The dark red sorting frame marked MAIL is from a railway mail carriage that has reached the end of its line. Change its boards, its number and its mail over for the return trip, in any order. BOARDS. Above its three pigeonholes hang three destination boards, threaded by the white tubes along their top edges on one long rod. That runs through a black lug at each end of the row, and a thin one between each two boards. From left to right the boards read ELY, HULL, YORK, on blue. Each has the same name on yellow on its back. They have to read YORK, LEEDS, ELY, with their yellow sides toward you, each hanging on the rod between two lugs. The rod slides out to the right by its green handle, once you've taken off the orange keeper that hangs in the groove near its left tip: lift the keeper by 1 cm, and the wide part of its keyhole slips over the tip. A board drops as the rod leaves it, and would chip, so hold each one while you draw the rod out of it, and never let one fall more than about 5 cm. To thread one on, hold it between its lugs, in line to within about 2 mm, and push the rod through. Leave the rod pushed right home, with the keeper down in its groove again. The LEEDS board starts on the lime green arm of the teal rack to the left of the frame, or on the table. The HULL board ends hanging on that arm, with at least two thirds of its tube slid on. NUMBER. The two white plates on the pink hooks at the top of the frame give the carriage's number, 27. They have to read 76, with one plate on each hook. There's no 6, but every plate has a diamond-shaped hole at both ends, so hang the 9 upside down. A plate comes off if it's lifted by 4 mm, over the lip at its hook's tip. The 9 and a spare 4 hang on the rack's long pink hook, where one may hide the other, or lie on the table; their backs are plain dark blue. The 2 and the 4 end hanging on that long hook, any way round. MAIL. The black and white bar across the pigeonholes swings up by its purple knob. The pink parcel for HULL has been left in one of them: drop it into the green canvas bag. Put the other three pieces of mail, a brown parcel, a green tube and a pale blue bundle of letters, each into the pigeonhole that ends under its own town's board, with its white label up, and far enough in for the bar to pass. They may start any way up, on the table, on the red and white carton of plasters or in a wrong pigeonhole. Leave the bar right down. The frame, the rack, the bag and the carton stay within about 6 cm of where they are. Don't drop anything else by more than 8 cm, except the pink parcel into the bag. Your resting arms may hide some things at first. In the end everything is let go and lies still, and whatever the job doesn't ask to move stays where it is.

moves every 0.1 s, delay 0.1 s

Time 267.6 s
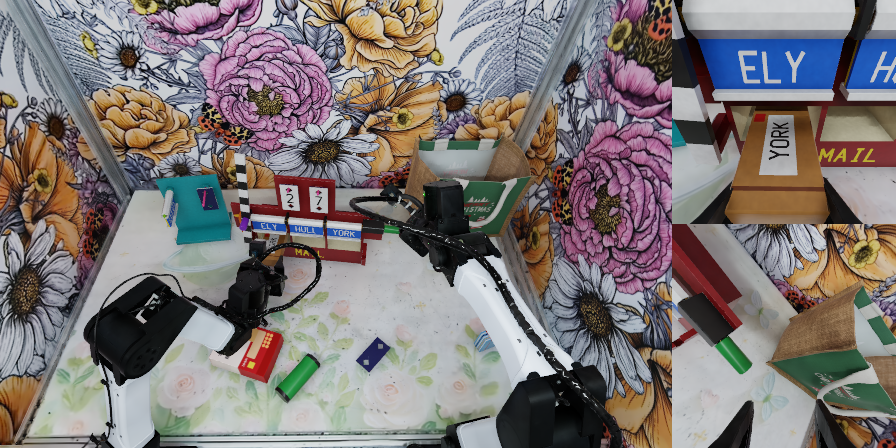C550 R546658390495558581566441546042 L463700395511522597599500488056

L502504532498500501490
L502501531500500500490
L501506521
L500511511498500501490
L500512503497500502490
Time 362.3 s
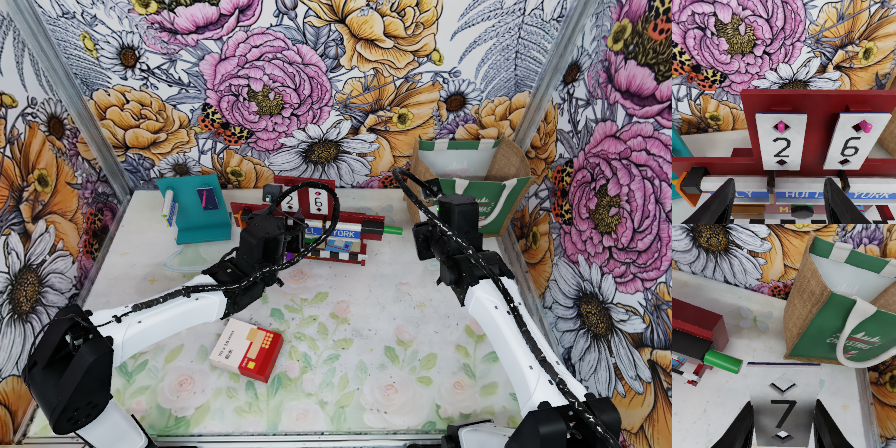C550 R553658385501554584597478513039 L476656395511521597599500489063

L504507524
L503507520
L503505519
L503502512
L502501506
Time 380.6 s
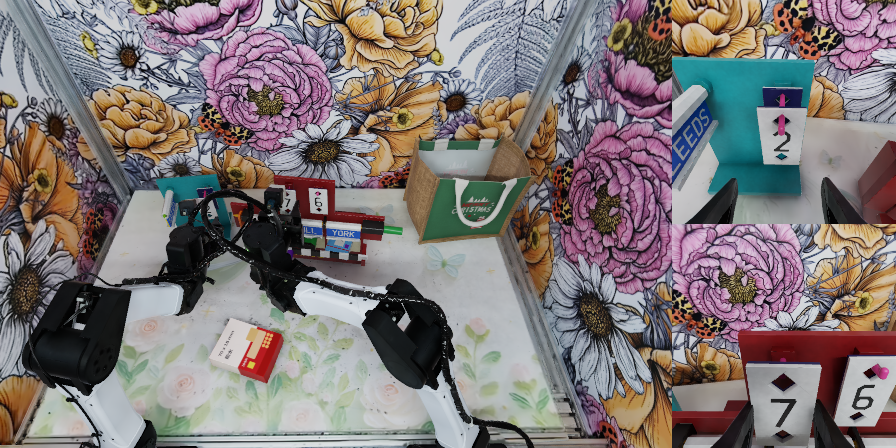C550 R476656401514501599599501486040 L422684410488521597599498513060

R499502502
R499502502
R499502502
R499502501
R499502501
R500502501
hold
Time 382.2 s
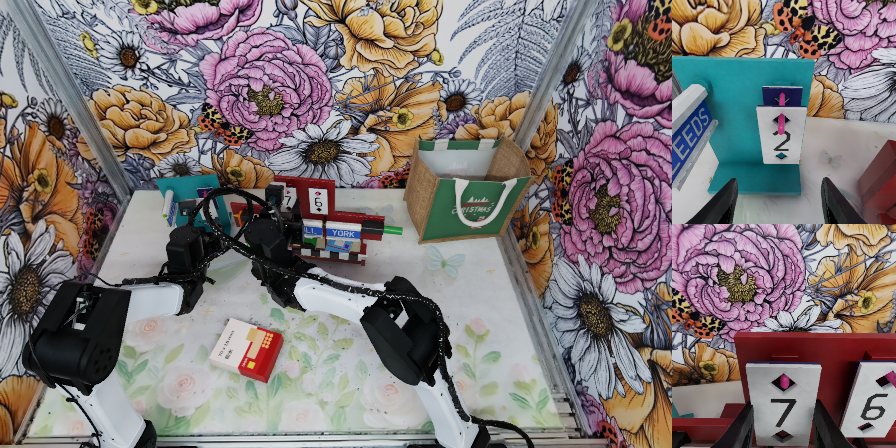C550 R476658403513501599599500487040 L422684410488522597599498513060

R500504505500499500490
R498502501
hold
hold
hold
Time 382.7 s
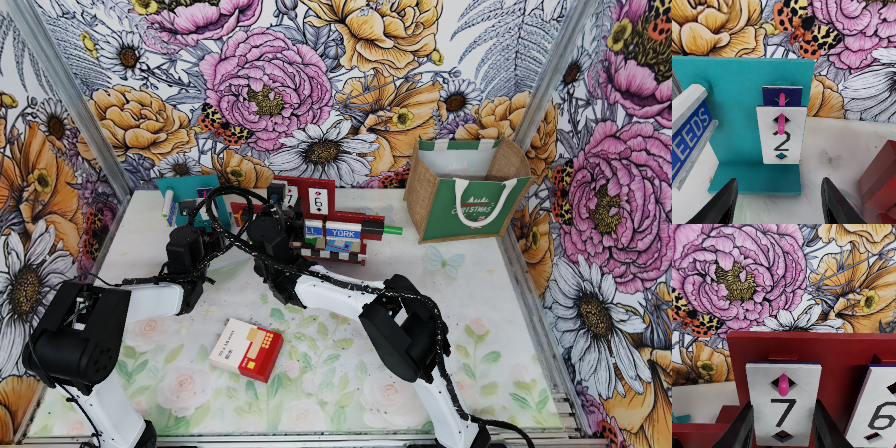C550 R476659405513501599599500487040 L422684410488522597599498513060

R500500499501500500521 L503493497504503484533
R500499499501500500521 L507486493509507468533
R498498496501500501515 L505487479510510451518
R497498493501501502500 L497490466509512440500
R498495481500502501500 L489491464506513434500
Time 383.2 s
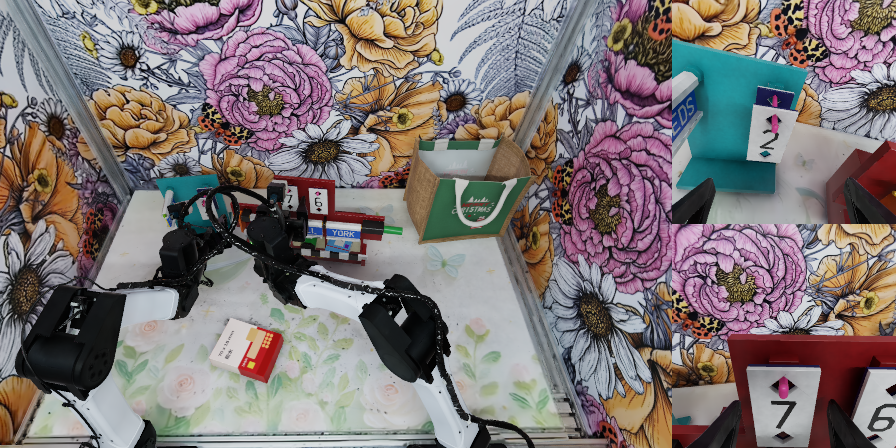C550 R476658405513501599599500487060 L423682405501518598593463505092

R501492470 L488488469504516431500
R500505459493500489500 L480492483501516432500
R500511453488498478500 L473499492498517434500
R517499460483496469500 L462503500496514442500
R534491468479495462500 L456509504494512449500
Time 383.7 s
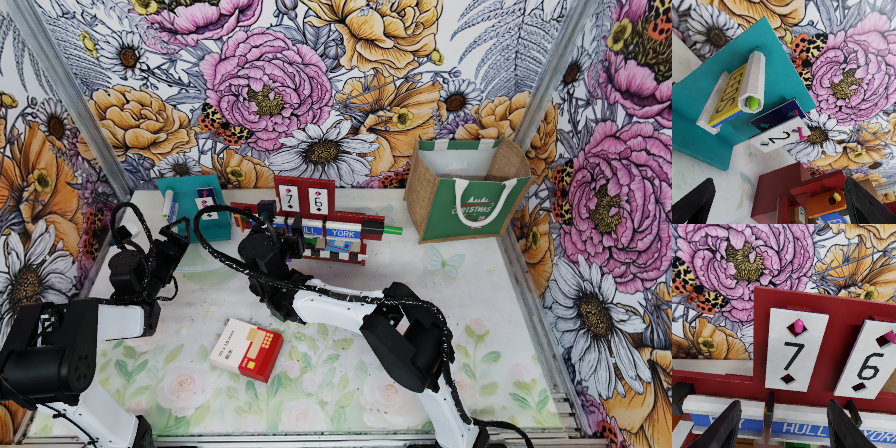C550 R474664393510509599598481492060 L407682399520507598538408499092

R550487468476494458500 L459504510496509460500
R557487464474492456500 L462502513498506470500
R561496461471489453500 L482503516499507480500
R562504459468487451500 L498505518499506487500
R564510465464484450500 L507505514499505493500
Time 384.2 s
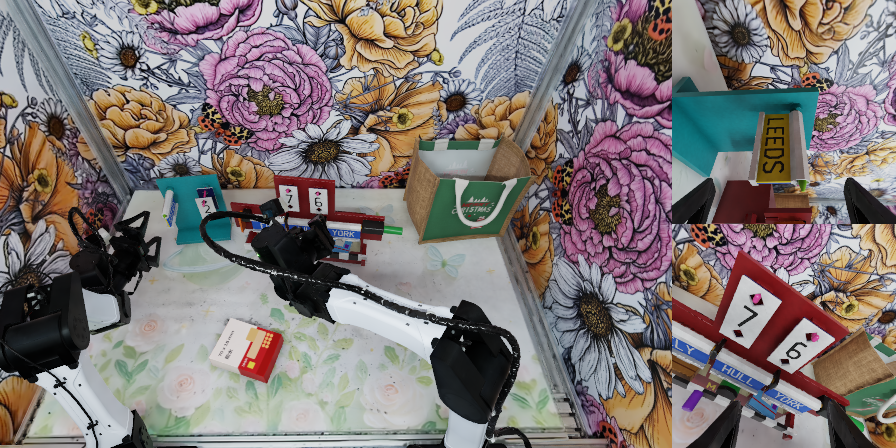C550 R490656383509529595581442509060 L392682405526501597504400501092

R565511471461483450500 L506506509499503496500
R563515484457481452482 L506508504499503497500
R561519491453479454482 L504511502498502498500
R559524502454480462490 L503512501498501498500
R555531510454481468500 L503510501
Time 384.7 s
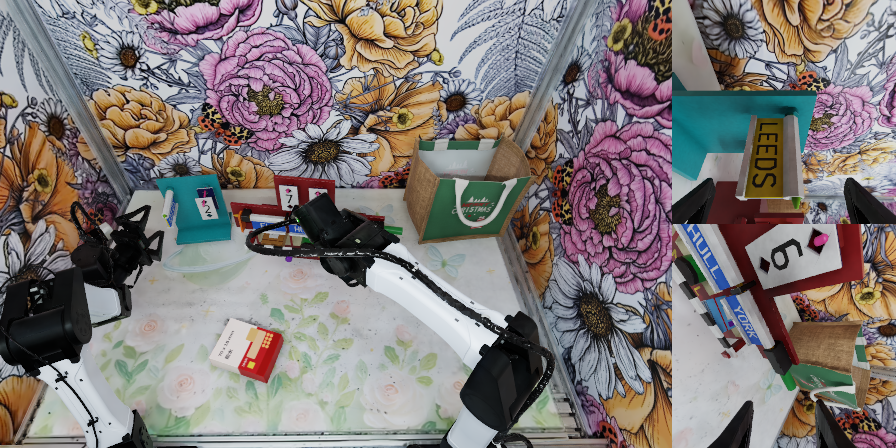C550 R514656381518561577538423552042 L393681408528500596500400500092

R547529514462484477500 L503510501
R538518516470486486500 L502509501
R527516509479489492500 L501505500
R521516504485492495500
R514519495488495495500
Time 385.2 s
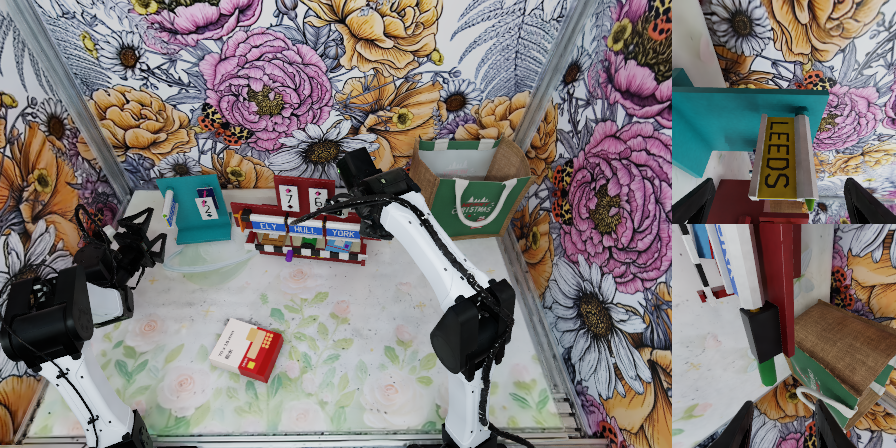C550 R531664393525581553516442580042 L394683408529501596499400501092

R509518493491497496500
R506514492493498497500
R505511492494499497500
R505507493496499498500
R504505493496500498500
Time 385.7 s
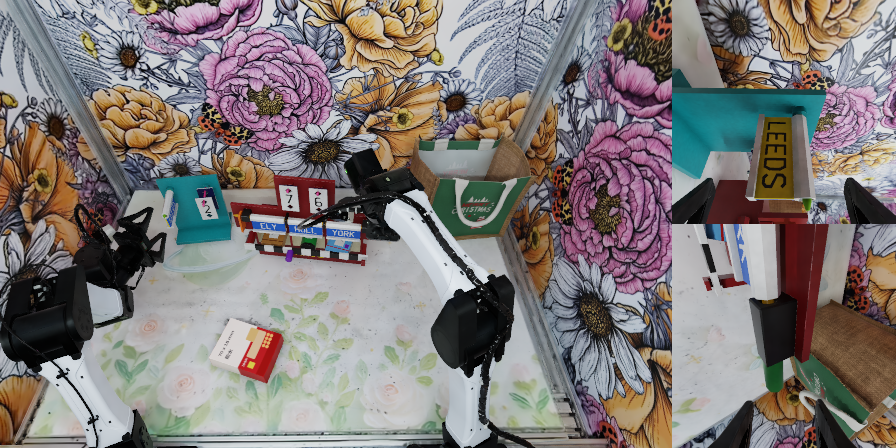C550 R533668393525583549512447584042 L394683408529500596499400501092

R504505494496500498500
R504504494497500498500
R504504494497500498500
R503503495497500498500
R503502496
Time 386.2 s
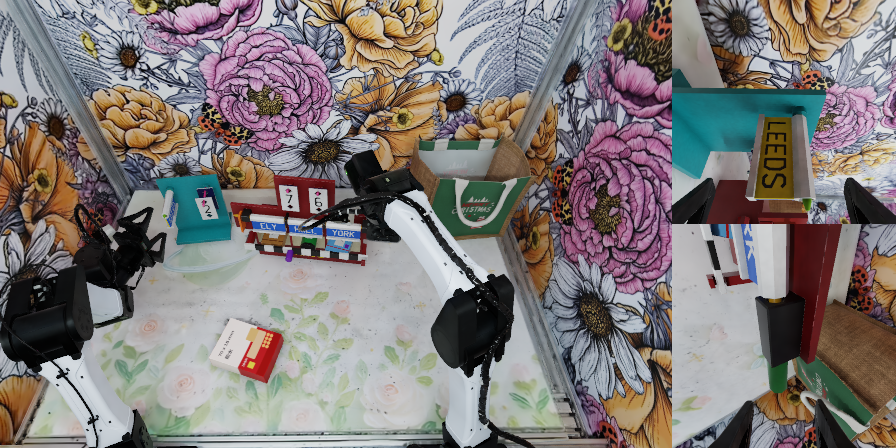C550 R534669392526584547511449585042 L394683408529500596499400501092

R502501498
hold
hold
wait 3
L503503510
L505507520499499500500
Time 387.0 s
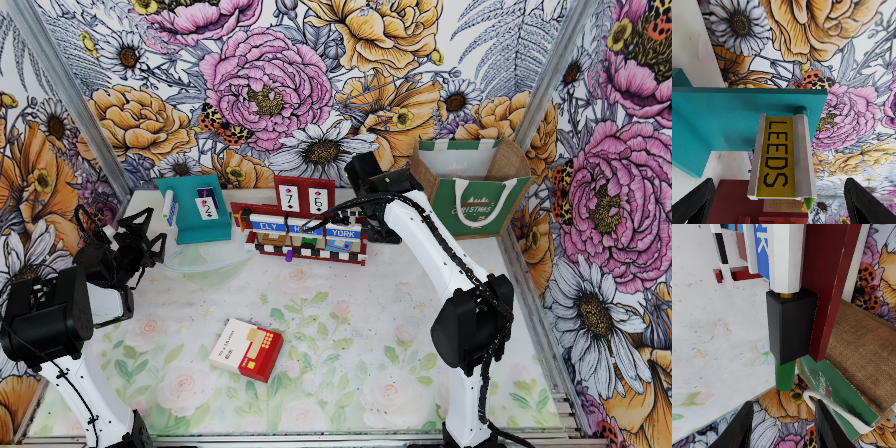C550 R534670391527585546511450586042 L394683408529501596499400501092

R500498501 L506506527
R500498501 L504501529
R500498500 L501494525501498500500
R500498500 L500490523502498501500
L498493517
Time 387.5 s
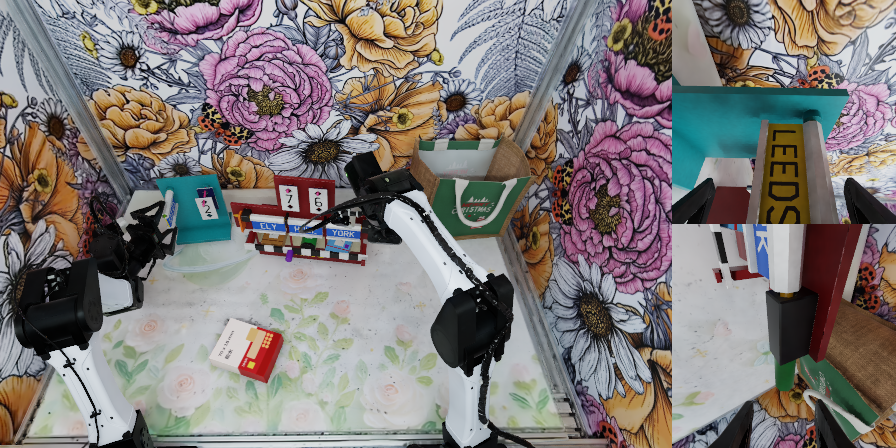C550 R534670391527585546510450586042 L398684417531500595499400500092

L497497511
L495500507
R499498500 L495501506
L495500505
L495500505
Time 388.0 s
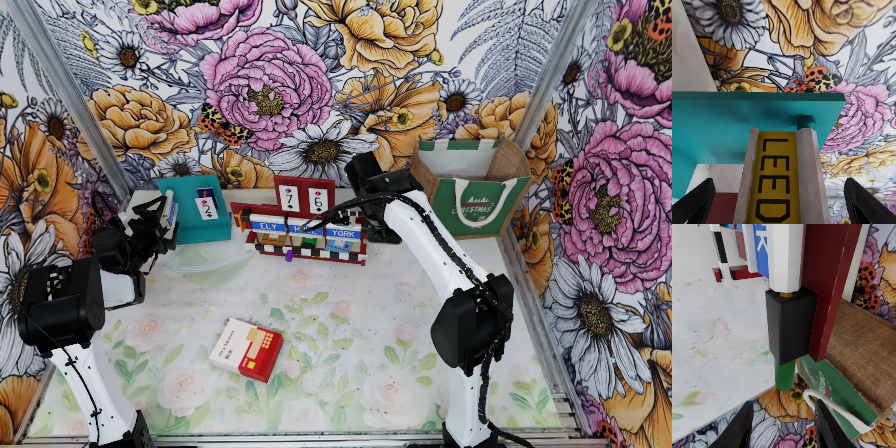C550 R534669392527585546510450586042 L399684418531500595499400500092

L496499504
L497499503
L498499502
hold
hold
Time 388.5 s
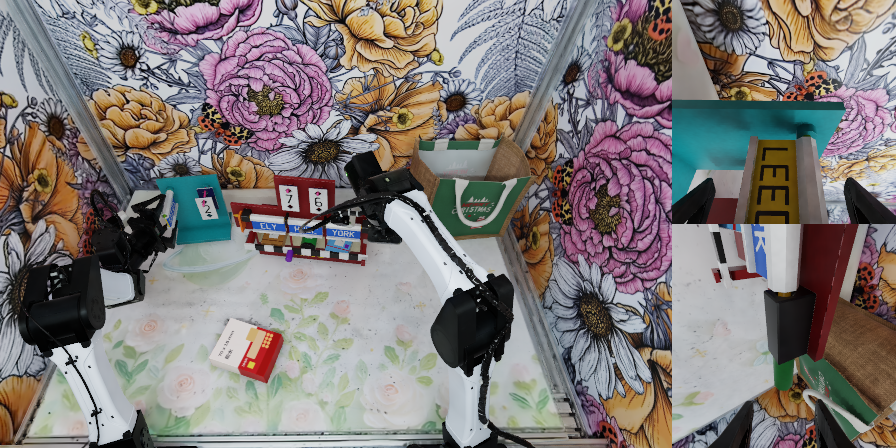C550 R534669392527585546511450586042 L398683419530500595499400500092

L500501500500500500460
L500500500500500500460
L500500500500500500469
L500503499499500500489
L500503499499500500490
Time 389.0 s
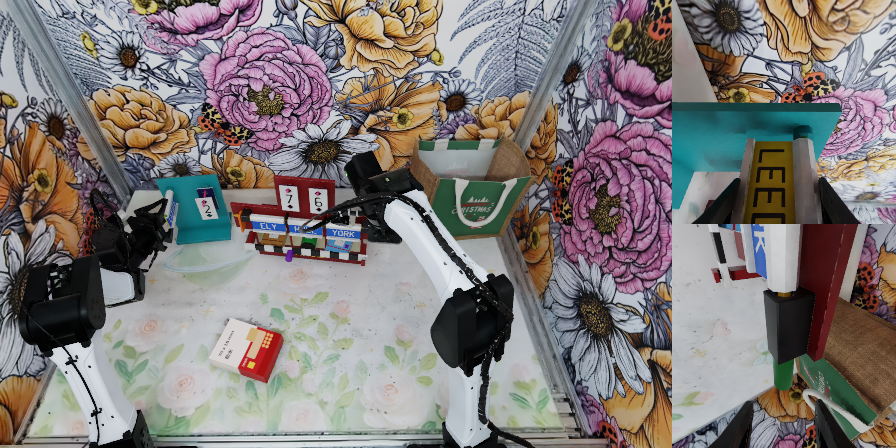C550 R534669392527585546511450586042 L398683420530499596499400500054

L501503499499500500490
L500502499
L500503499
L501503499
L501503499
L500503499
L500503499
L500503499
L500503499
L501502499
L501502499
L500502499
L500503499
L500502499
L500502499
L500502499
L498499493
L496496488501500500490
L498493481
L499489478503501501490
L500489477503501501490
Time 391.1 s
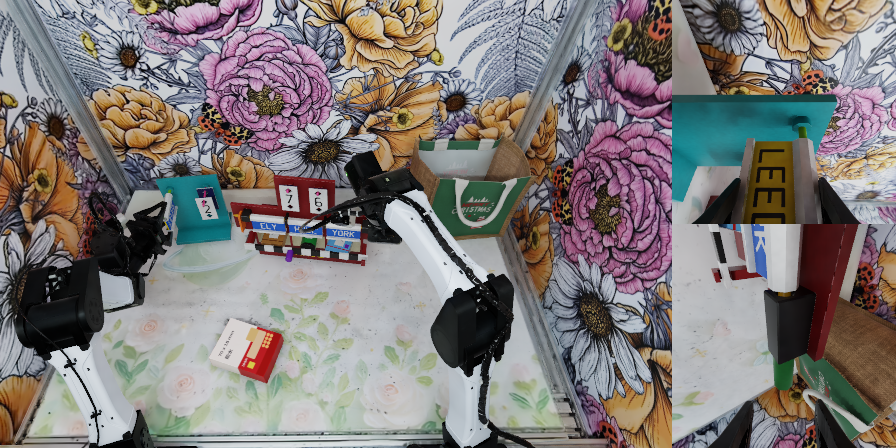C550 R534669392527585546511450586042 L398683416529499596500400499054

L500489478503501500490
L501490479503502500490
L501490479503502500490
L502490478503502500490
L503490478503502500490
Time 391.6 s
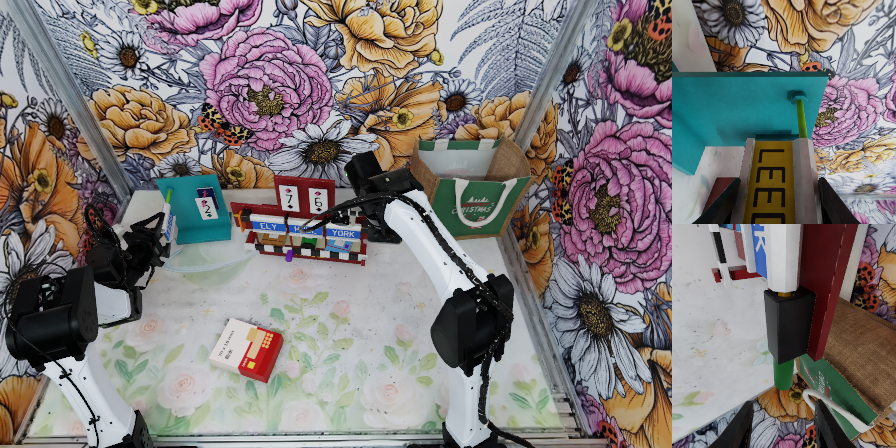C550 R534669392527585546511450586042 L399683407529499596500400499054

L503490478503503500490
L502490479503503500490
L502491479502503500490
L502491479
L502491480
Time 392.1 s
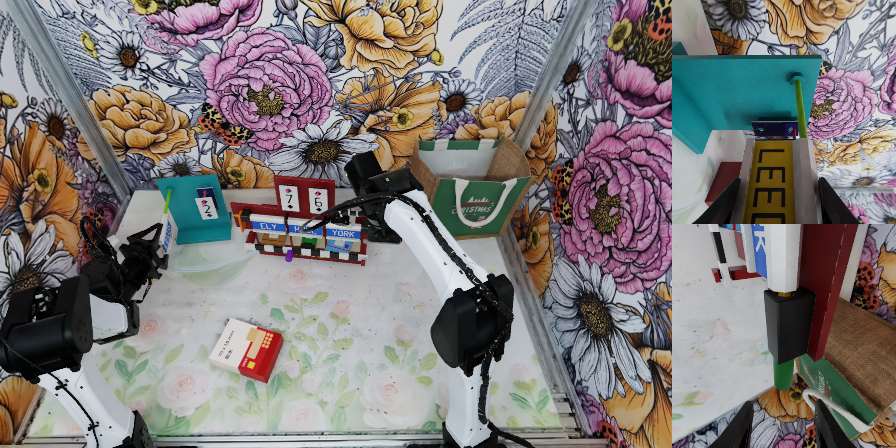C550 R534669392527585546511450586042 L400683398530500595500400500054

L502488483504502501490
L500482483507500507490
L498478482509499512490
L502487485508499527490
L505499490507499539490
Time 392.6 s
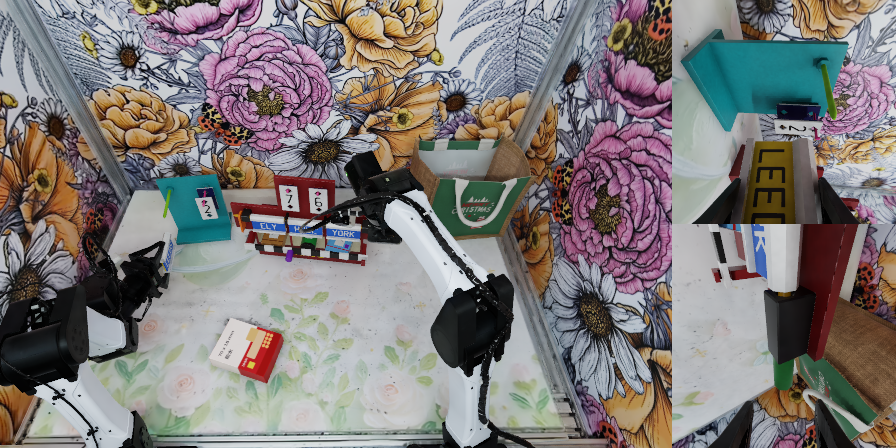C550 R534669392527585546511450586042 L402690389529509595506400507054

L511502503508501554490
L516502514510504564490
L520507518510509570490
L518511519509512572490
L516508518510514570490
